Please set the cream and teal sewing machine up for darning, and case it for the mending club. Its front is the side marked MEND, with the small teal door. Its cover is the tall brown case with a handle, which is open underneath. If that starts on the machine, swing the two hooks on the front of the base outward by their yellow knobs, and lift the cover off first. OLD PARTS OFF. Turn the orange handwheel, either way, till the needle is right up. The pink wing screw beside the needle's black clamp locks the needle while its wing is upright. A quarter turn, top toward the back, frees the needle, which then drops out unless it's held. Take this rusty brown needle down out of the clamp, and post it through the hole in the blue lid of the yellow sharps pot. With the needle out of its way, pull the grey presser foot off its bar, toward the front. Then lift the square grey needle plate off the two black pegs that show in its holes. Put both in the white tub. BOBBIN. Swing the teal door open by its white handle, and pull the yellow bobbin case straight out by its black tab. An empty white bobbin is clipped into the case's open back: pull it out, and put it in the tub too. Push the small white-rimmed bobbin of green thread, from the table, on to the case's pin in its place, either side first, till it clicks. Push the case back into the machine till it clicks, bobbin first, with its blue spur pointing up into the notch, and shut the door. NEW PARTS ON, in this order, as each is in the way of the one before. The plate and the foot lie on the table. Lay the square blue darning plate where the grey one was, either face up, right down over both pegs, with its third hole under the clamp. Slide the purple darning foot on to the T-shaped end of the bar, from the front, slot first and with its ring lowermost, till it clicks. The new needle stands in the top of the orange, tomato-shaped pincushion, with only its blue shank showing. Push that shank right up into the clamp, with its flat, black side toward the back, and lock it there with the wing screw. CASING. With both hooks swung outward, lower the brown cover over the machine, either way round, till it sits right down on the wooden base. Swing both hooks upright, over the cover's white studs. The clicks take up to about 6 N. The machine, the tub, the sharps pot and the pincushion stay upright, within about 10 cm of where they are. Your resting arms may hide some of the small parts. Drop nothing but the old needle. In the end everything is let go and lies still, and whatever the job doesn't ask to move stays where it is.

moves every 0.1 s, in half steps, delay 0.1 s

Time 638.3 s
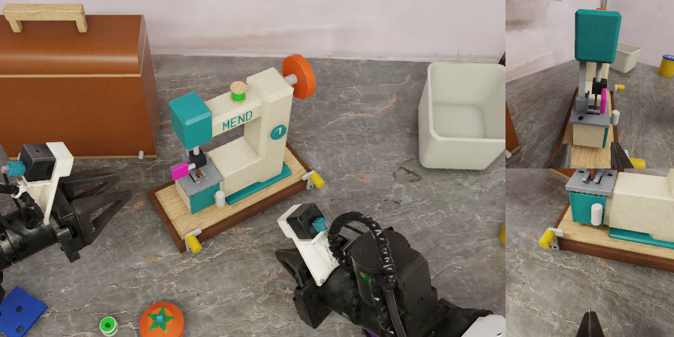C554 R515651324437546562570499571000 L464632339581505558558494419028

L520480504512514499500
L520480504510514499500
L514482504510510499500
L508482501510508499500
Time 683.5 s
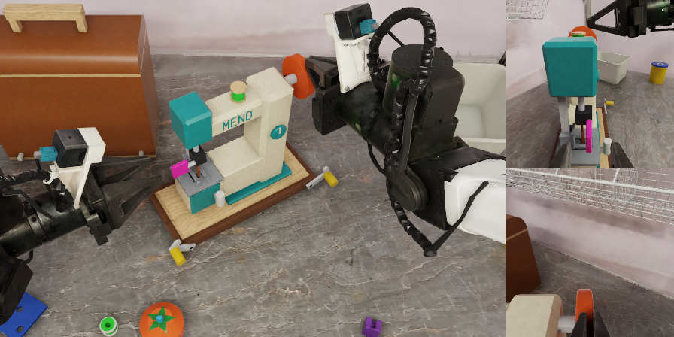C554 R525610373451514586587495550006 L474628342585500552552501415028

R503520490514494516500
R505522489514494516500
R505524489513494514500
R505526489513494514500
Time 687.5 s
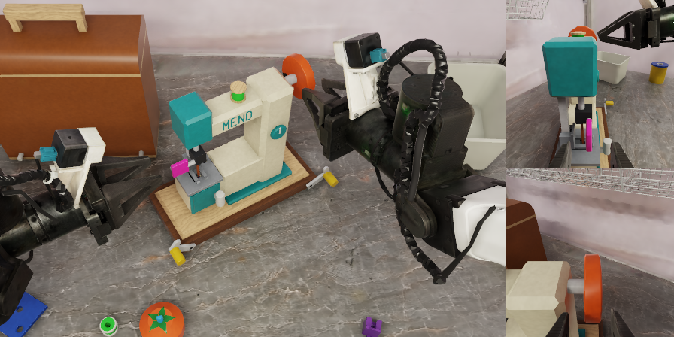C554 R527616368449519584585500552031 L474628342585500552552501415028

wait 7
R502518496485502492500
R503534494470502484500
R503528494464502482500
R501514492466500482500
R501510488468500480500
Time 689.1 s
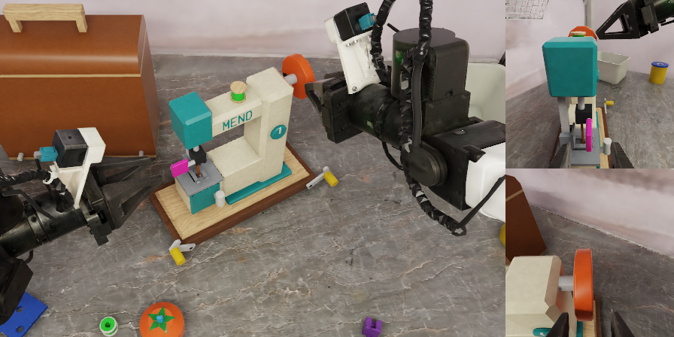C554 R528614369454544577586501551031 L474628342585500552552501415028

R498528484460498477500
R494536485457498475500
R492546483455498475500
R492548483455498475500
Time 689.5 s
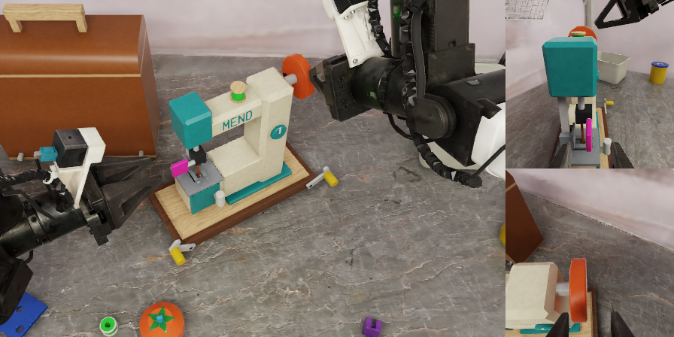C554 R528610371459556572587500550031 L474628342585500552552501415028

R492548481455496475500
R492544483457496475500
R492542483456496477500
R490540483460496477500
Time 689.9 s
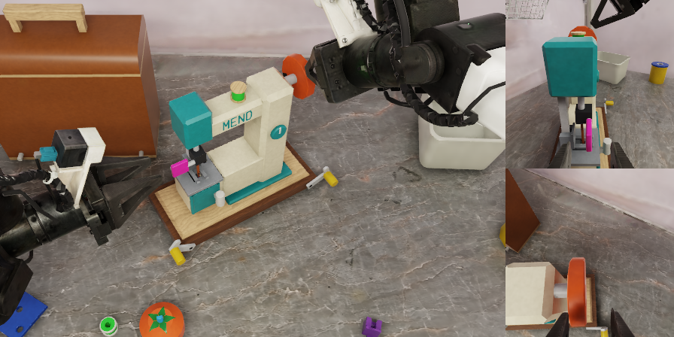C554 R527610373464569563587499550031 L474628342585500552552501415028

R490540483462496479500
R487534486470496482500
R485528494477496487500
R487530490481496490491
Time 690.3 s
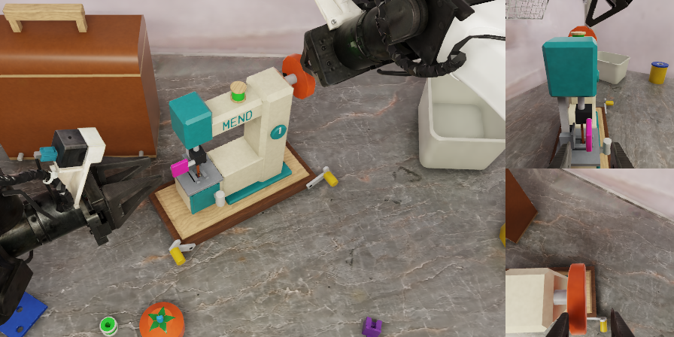C554 R526609375468576556587499550031 L474628342585500552552501415028

R490532485485496492491
R492534481485496492482
R492532481487496492485
R492530483489496493491
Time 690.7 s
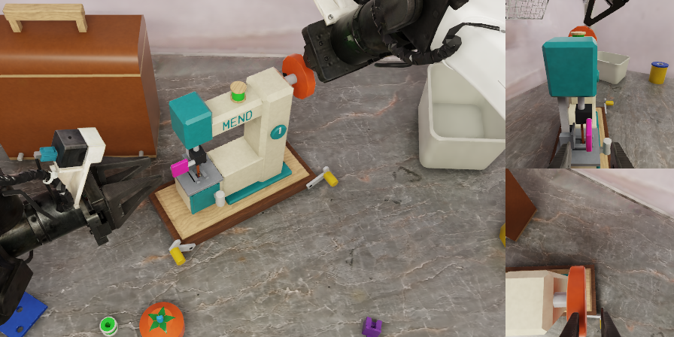C554 R526610375469578555587499550009 L474628342585500552552501415028

R490528485489496495500
R491524489491496495500
R495520493492498497500
R496518496494498497500
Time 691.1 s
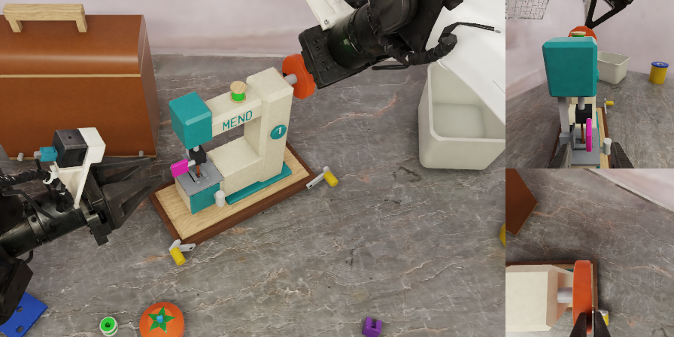C554 R525611374470580553586499551007 L474628342585500552552501415028

R491508505507498505500
R486498514519498512500
R488496515528498517500
R488496513532498520500
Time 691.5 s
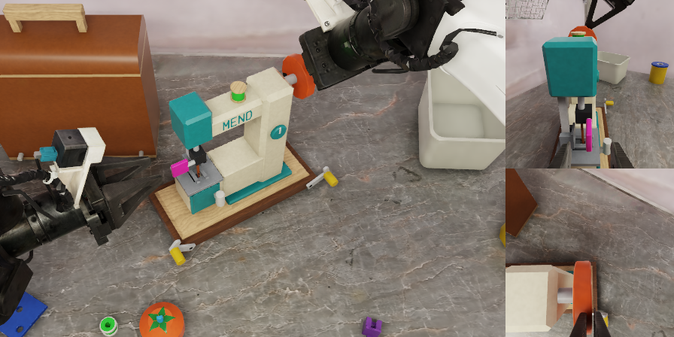C554 R525611373468576557586498551007 L474628342585500552552501415028

R488496513532498522500
R491498511532498522500
R491498509530496522500
R491498507529496524500
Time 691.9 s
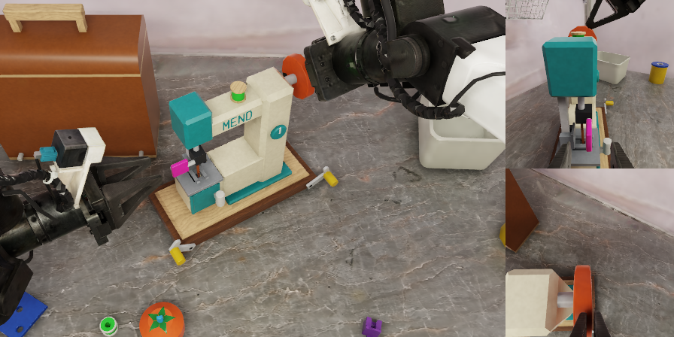C554 R525611373464564567586496551007 L474628342585500552552501415028

R491500505529496524500
R493500505529496526500
R494502503529496526500
R494502501527496523500
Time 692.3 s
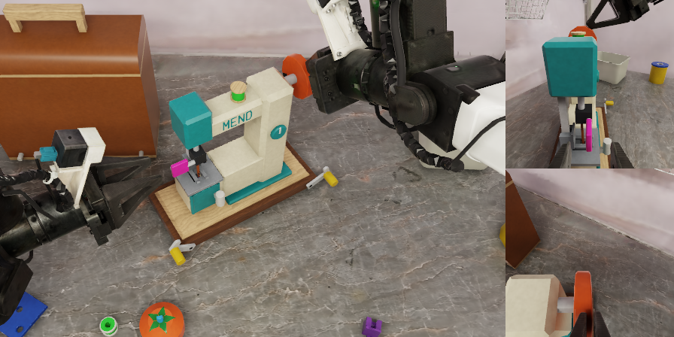C554 R525610373458550576586495551007 L474628342585500552552501415028

R496506498525496523500
R498510496524496521500
R501512492522496521500
R503514490520496520500
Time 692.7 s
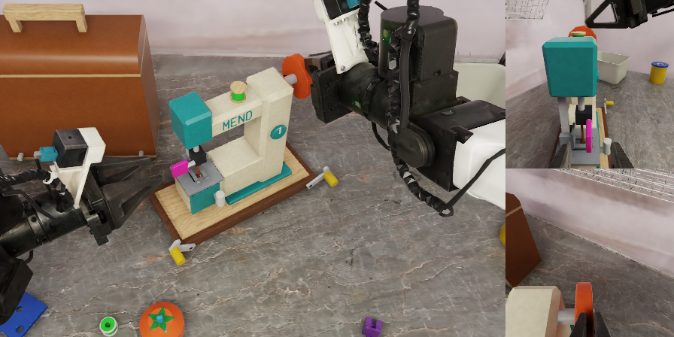C554 R524610374454532583586495550007 L474628342585500552552501415028

R503516490518496520500
R503518488518496518500
R505518489518496518500
R505518489518496518500
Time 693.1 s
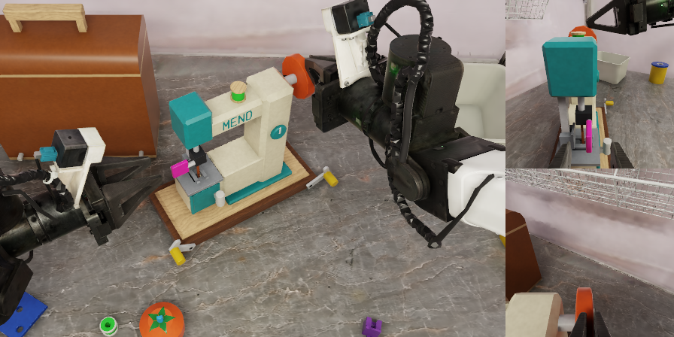C554 R524610373452519586587495550006 L474628342585500552552501415028

R505518491518496518500
R505520491516496516500
R505522489516496516500
R505524489516496516500
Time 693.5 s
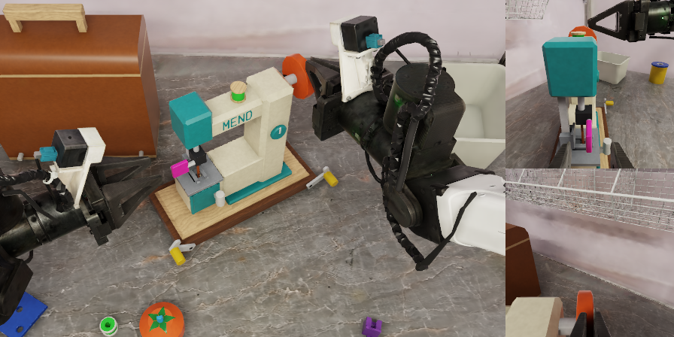C554 R525610373451504587587496549006 L474628342585500552552501415028

R505526489514494516500
R505530489513494514500
R505534489509494511500
R505538491505496511500
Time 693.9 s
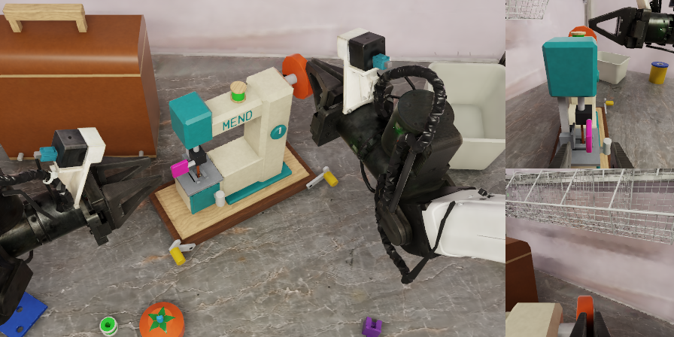C554 R525610373450490586587496549006 L474628342585500552552501415028

R503552492497496506500
R503562494492496503500
R503564494486496500500
R502564496482496498500
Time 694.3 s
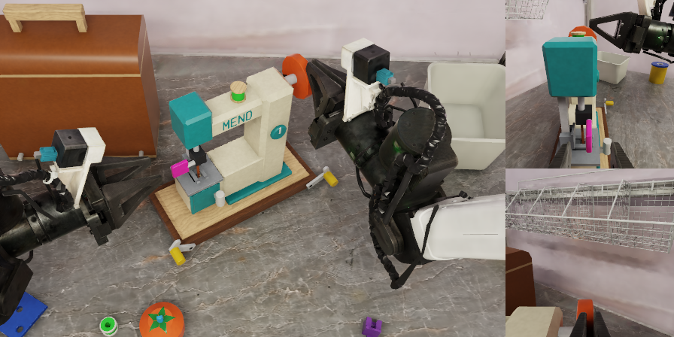C554 R525610372451481585587496549006 L474628342585500552552501415028

R502564496480496498500
R502564496478496495525
R502564496478496495525
R500564496476496495514
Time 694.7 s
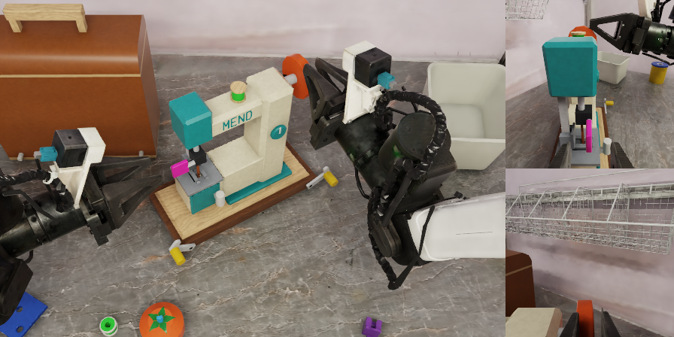C554 R525615372450486585586497550030 L474628342585500552552501415028

R504526496490498499500
R506472499507500505500
R506452499515500508500
R509450491517500508500
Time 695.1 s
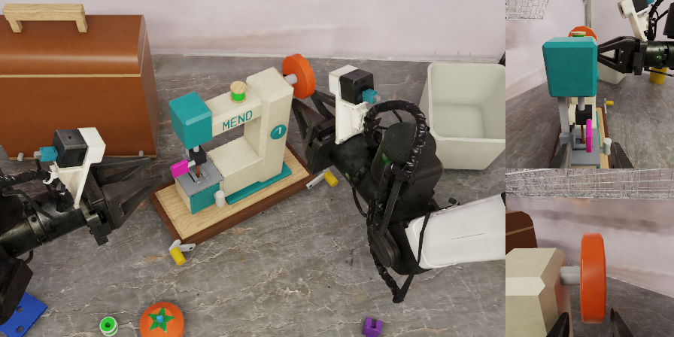C554 R524624371448497585585501552031 L474628342585500552552501415028

R514452486517502506500
R516456480515502506500
R514462482514502504500
R514466484512502503500
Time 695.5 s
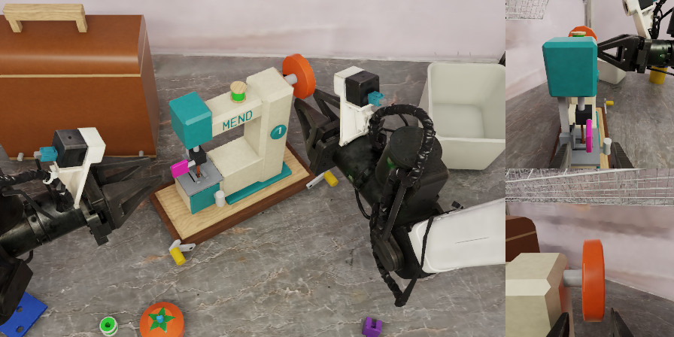C554 R525622369448494585585501552031 L474628342585500552552501415028

R514470484510502503500
R516476482508502503500
R514474486510502503500
R511472491510502503500
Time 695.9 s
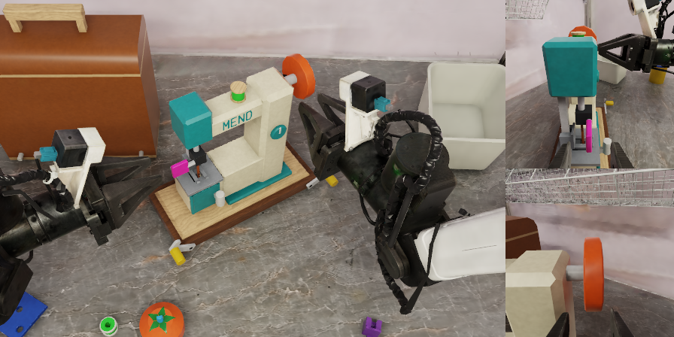C554 R526622367448494585585501552031 L474628342585500552552501415028

R509472495510502503500
R506472497510502503500
R506472497510502501500
R506472497510502501500
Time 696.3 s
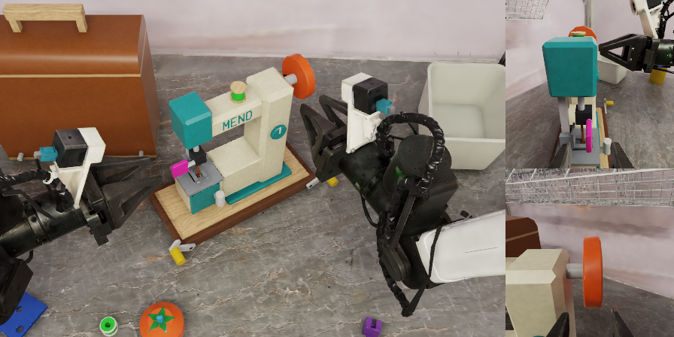C554 R527622367448494585585501552031 L474628342585500552552501415028

R506476497508502501500
R504484496506502501500
R502494498
hold
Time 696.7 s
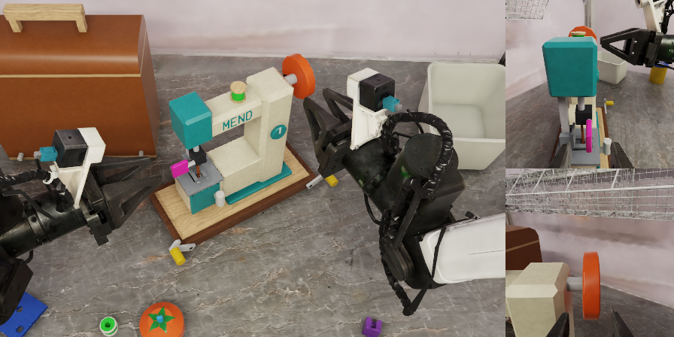C554 R527618366448490585586500552031 L474628342585500552552501415028

hold
hold
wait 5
R502518496487500494500
R507534493473498487500
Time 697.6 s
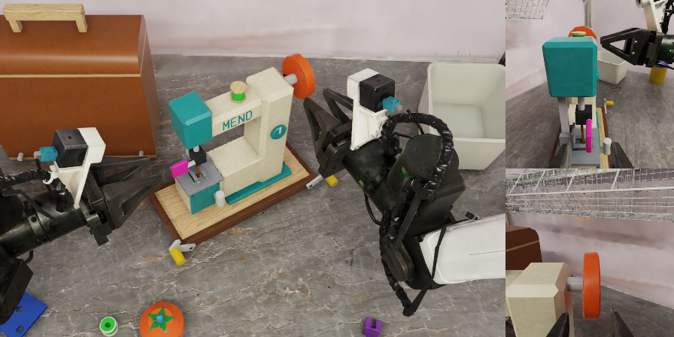C554 R527619366448490585586499552031 L474628342585500552552501415028

R507530491468500484500
R509528493468500484500
R504528496466500484500
R502528500466500482500
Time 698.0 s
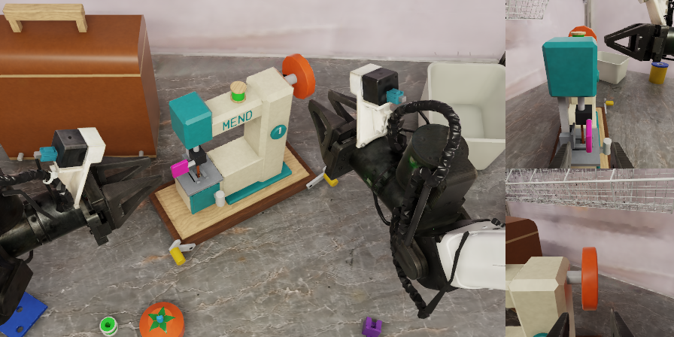C554 R529619364449505586586500551031 L474628342585500552552501415028

R500518504468500482500
R500506504472500485500
R500506504472500485500
R500508502470500484500
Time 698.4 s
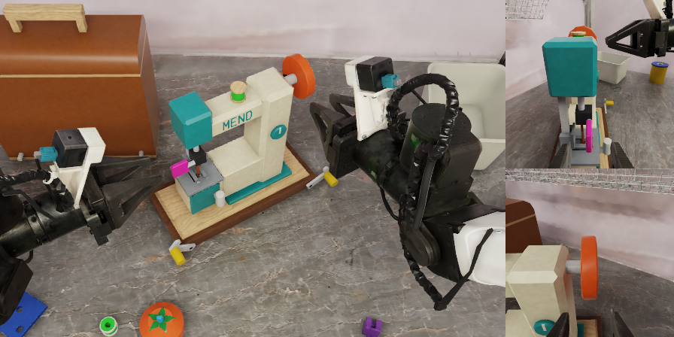C554 R529618364449516585586500551031 L474628342585500552552501415028

R500508500470500484500
R500504500470500482500
R500502498470500482500
R500500498468500482500
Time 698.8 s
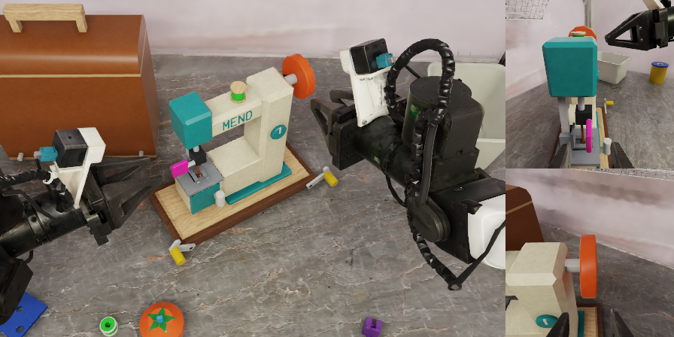C554 R529617365451529582586500552031 L474628342585500552552501415028

R502502496468500482500
R503504494468500482500
R501504492466500482500
R501506492466502480500
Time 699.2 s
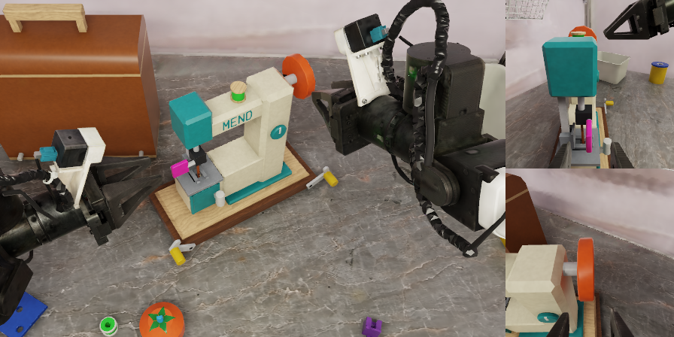C554 R530613365454543577586500551031 L474628342585500552552501415028

R499508494464500480500
R497520494462500477500
R495530493458500477500
R493534489456500477500
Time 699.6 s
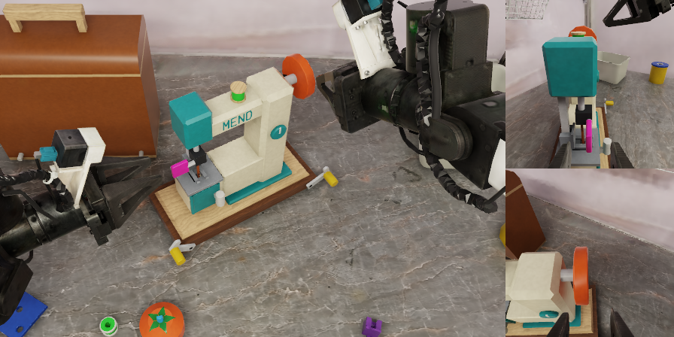C554 R530609366458553573586499550031 L474628342585500552552501415028

R495530487458498477500
R495526487458498477500
R495526487458498477500
R495526487458498477500
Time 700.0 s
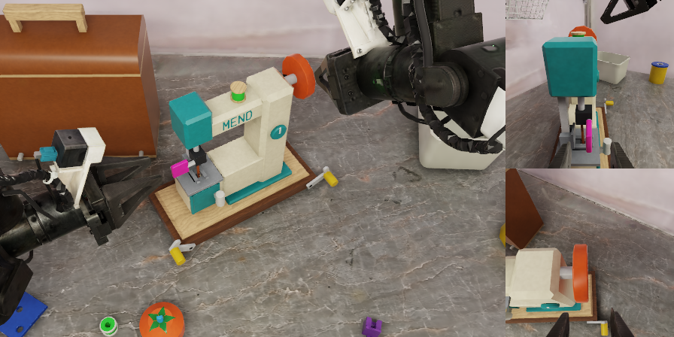C554 R529607368463566565586499550031 L474628342585500552552501415028

R496528485458498477500
R496528485460498477500
R494526485464498480500
R493524487466498482500
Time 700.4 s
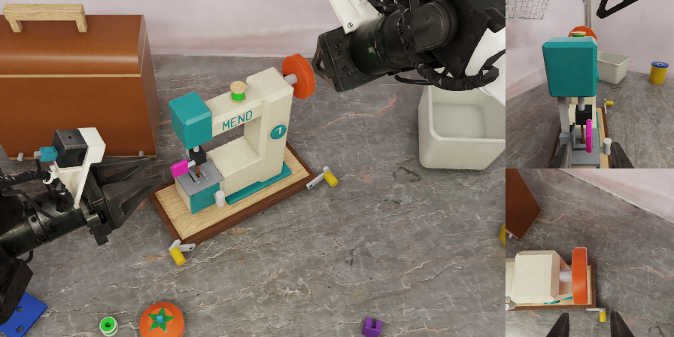C554 R528605369468575557586499550031 L474628342585500552552501415028

R491524495474498485500
R488522503479498489500
R485536506485498492500
R480546512489498495500
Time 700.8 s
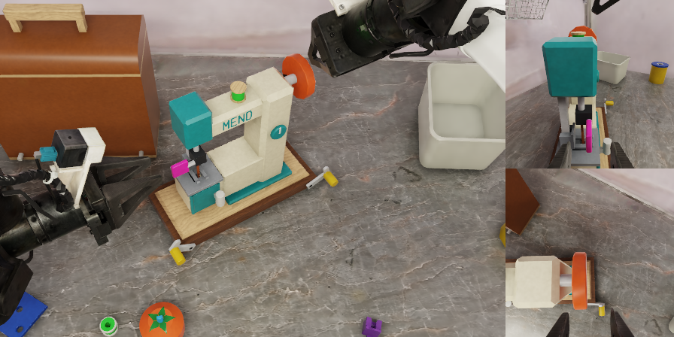C554 R527604372470579553586499551031 L474628342585500552552501415028

R481558510489498495500
R480564512487498494500
R483558508489498495491
R485550504489498495491
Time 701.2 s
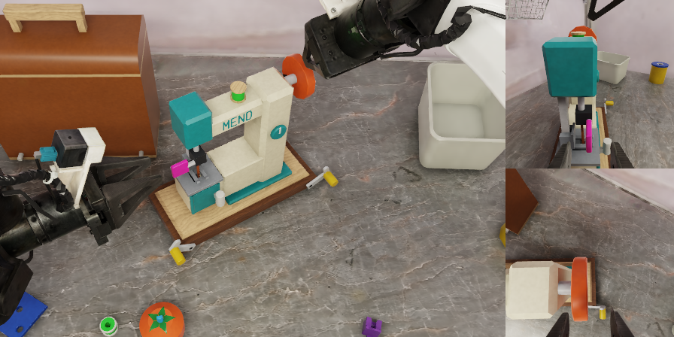C554 R526609373471581551586499551025 L474628342585500552552501415028

R488538499491498495482
R488532499493500495485
R490532499493500495491
R490532499493498495500
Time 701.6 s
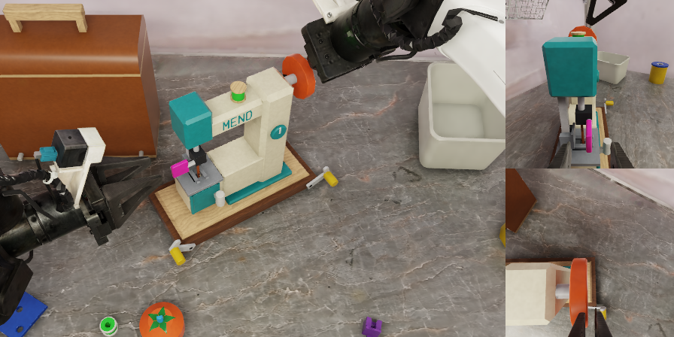C554 R525610374471581551586498551006 L474628342585500552552501415028

R492530499490498497500
R496524498492500497500
R498518498494500497500
R493508509507500505500
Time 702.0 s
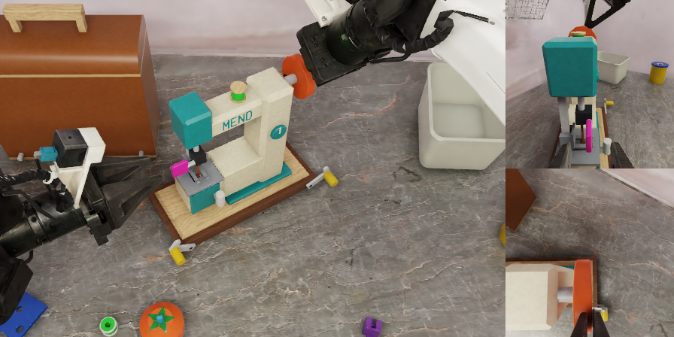C554 R525611374471582550586498551006 L474628342585500552552501415028

R488498519521500512500
R488496519528498517500
R488496517532498520500
R490496515532498520500
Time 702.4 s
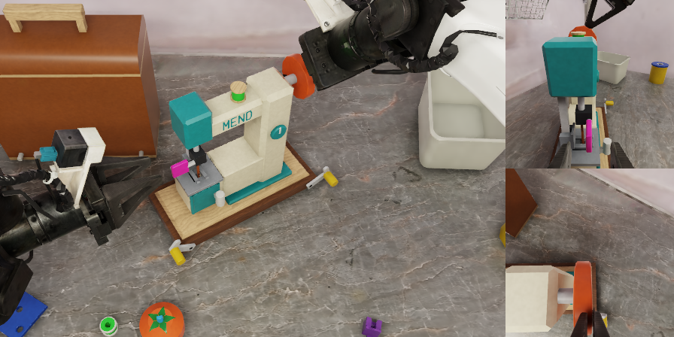C554 R525611373468575558586497551006 L474628342585500552552501415028

R490496515532498522500
R490498513530498522500
R493498511529498524500
R495502505527496523500
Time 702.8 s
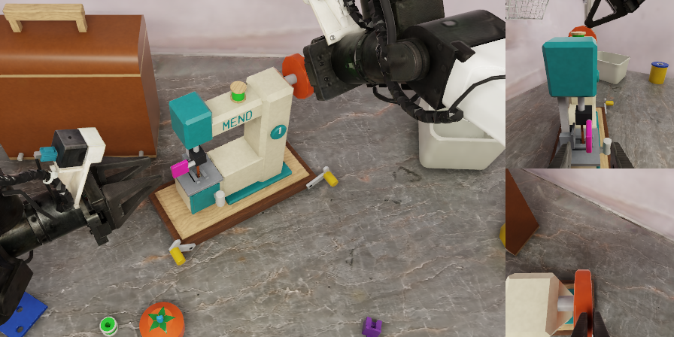C554 R524610375462559571586495551005 L474628342585500552552501415028

R498506500526496521500
R503510494522496521500
R505512493522498519500
R505512489520498518500
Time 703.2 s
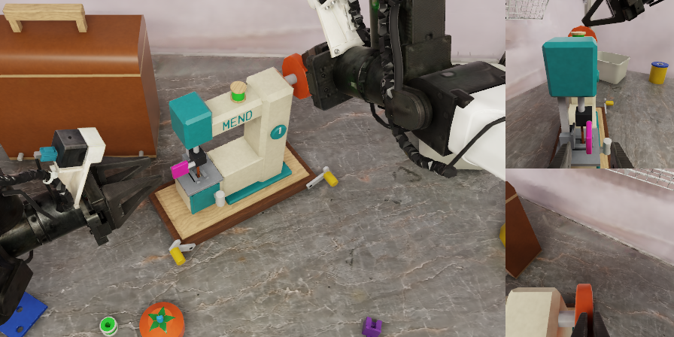C554 R524609375456545578586495551005 L474628342585500552552501415028

R506514487518498516500
R508516487516498516500
R510518487516496516500
R510518485516496516500
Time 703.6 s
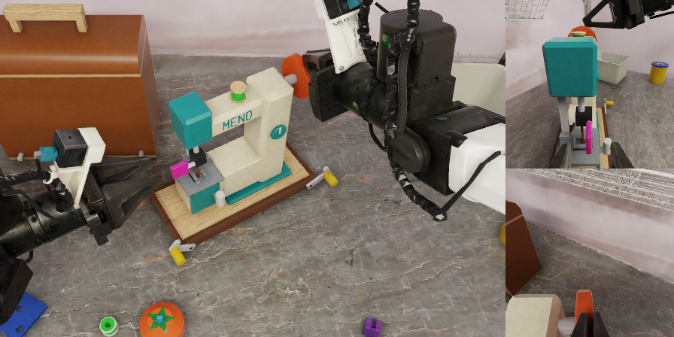C554 R524609375453527584586495550005 L474628342585500552552501415028

R508520483514496516500
R506522483513496514500
R506522483513496514500
R506522487513496514500
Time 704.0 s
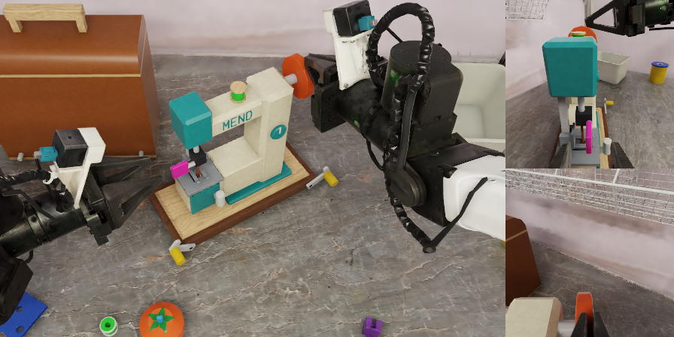C554 R524609374452515586587495550005 L474628342585500552552501415028

R505522489514494514500
R505522491514494514500
R505524491514494514500
R503526490513494514500
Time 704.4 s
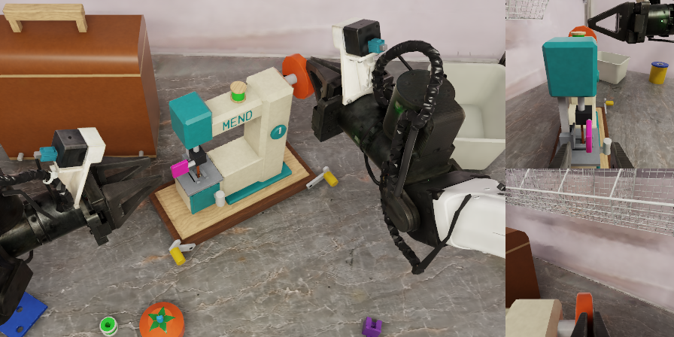C554 R525610373450498587587496549005 L474628342585500552552501415028

R503528490511496511500
R503534490509496509500
R505538493505496509500
R502550496497496506500
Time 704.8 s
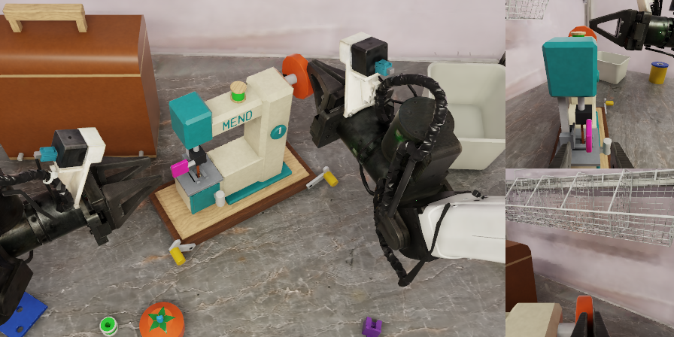C554 R525610372451486586587496549005 L474628342585500552552501415028

R502562498490496503500
R500562500484496498500
R500562500480496496500
R500562502479496493526
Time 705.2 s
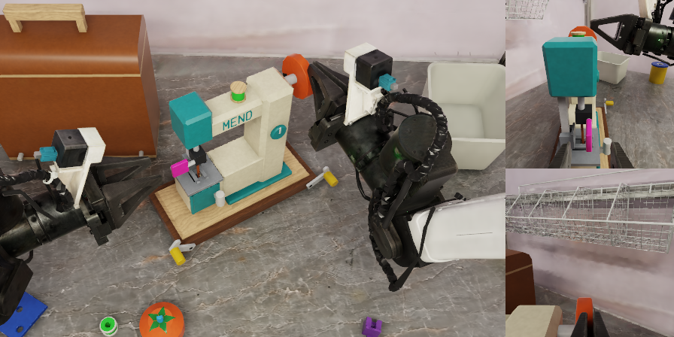C554 R526610372451479585587497549011 L474628342585500552552501415028

R500562502477496493526
R498560502477496493515
R500536498484496496500
R502490498
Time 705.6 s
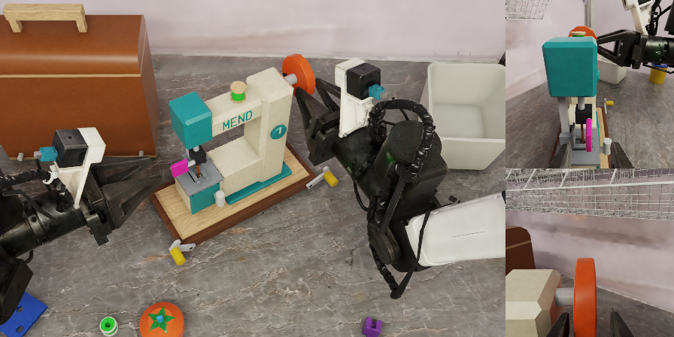C554 R525622372449494586586500551031 L474628342585500552552501415028

R504468498508500503500
R509476489502500500500
R514488480494500497500
R512488481494500497500
